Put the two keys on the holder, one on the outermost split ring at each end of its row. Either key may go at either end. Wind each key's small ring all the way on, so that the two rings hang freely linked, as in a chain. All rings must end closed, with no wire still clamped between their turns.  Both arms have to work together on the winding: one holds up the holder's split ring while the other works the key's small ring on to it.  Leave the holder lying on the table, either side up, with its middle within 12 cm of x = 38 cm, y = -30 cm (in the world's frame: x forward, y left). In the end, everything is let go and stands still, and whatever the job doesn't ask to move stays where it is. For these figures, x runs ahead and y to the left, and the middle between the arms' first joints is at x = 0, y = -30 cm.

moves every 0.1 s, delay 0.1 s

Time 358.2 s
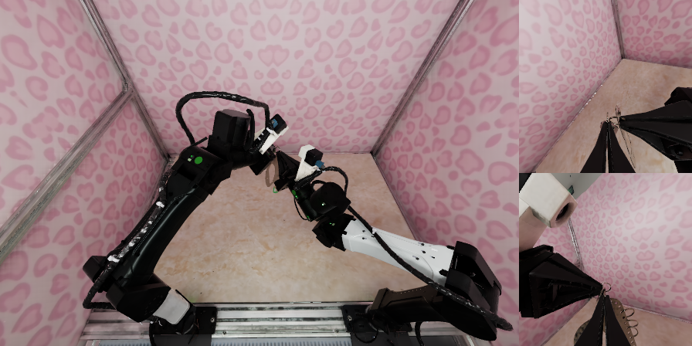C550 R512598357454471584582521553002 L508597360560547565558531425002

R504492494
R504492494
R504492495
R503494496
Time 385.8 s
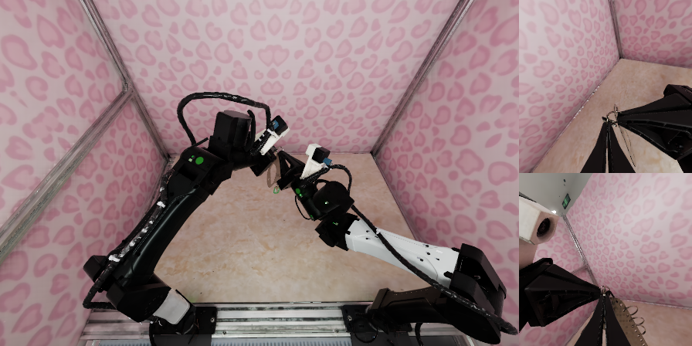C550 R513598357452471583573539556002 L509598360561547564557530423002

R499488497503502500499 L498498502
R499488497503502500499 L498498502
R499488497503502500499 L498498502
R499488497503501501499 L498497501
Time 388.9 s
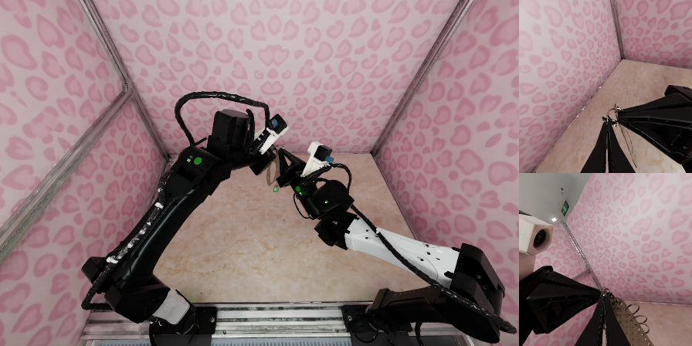C550 R513595357453470583567549556002 L508596360560546565558531425002

R502501500498499503499 L501502500
R503501500 L501502500
R503501500 L501502500
R503501500 L501502500
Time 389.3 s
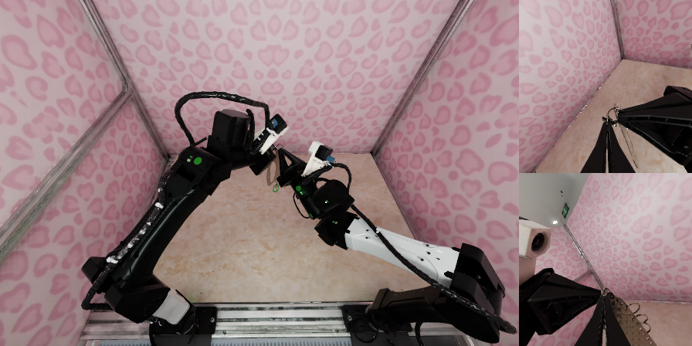C550 R513595357453470583565552555002 L508596360560546565558531425002

R503501500 L501502500
R502501500 L501502500
R502501500 L501502500
R502501500 L501502500
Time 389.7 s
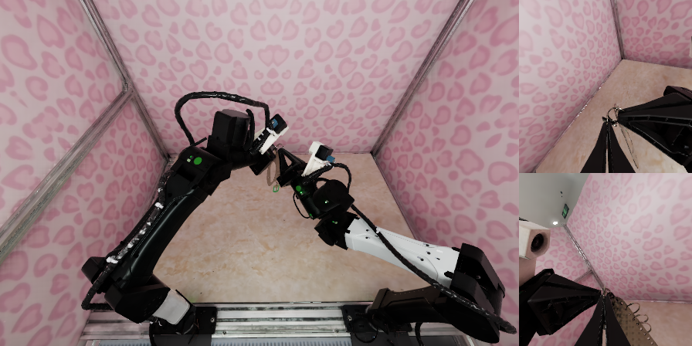C550 R513595358453469583565552556002 L508596360560546565558531425002

R502501500 L501502500
R502501500 L501502500
R502501500 L501502500
L500502500
L500502501
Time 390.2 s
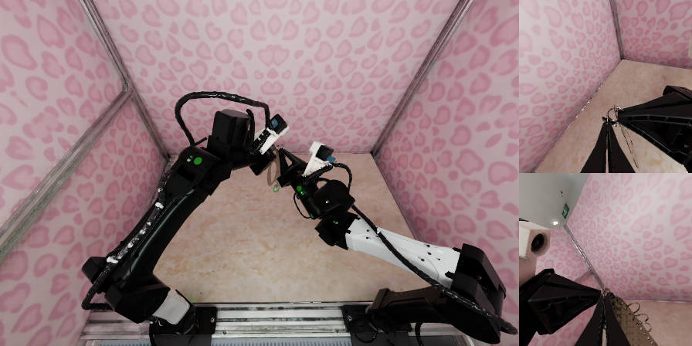C550 R513595357453470583565552556002 L508597360561546565558531424002

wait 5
R500500501497498506499
R500501501493495513499
R500502501490493519499
R500503501488491522499
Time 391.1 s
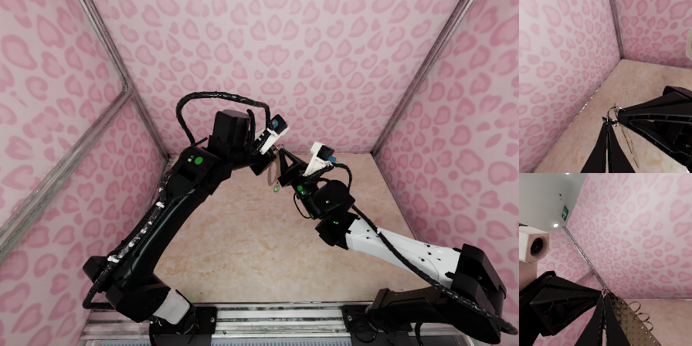C550 R513596358453470583558560555002 L508597360560547565558530424002

R500504501488491523499
R500504502487491524499
R499504502487491524499 L499498500
R499505502487490524499 L499498500
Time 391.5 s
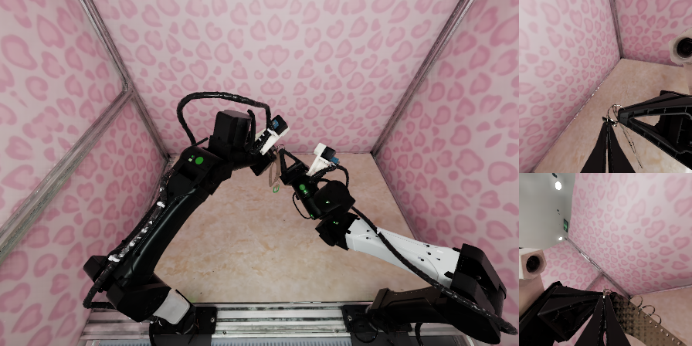C550 R514596358454469583538578550002 L508598360560547564557530424002

R498505502490493517499 L499497500
R496505501494495510499 L500497500
R496505501497497504499 L500497500
R496505501498498502499 L500497500
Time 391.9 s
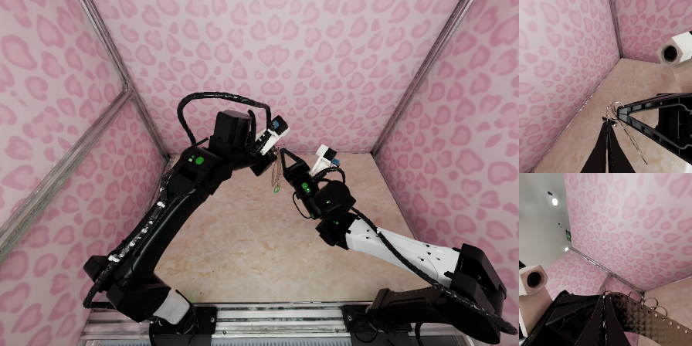C550 R514596358454469583524586546002 L509598360560547564557530424002

R496505501 L499497500
R496505501 L499497500
R496505501 L500497500
R496505501 L500497500
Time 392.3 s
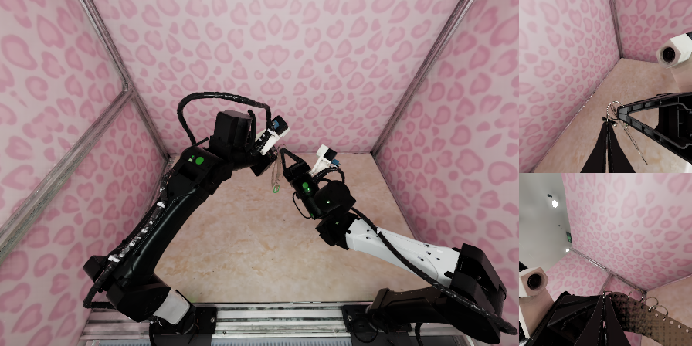C550 R514596358454468583522586545002 L509598360560547564557530424002

R496505501 L500497500
R496505501 L500497500
R496505501 L500497500
R496505501 L500497500
